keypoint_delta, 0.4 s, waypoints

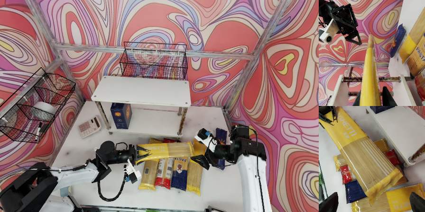R 182 603 292, -67 64 37, 52 5 85, 93. L -34 653 295, 99 3 12, -2 100 -2, 21. Camera 861, 2 74 68, 100 -2 0

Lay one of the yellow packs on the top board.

R492511476514519528555517508 L465494475498475519496518518
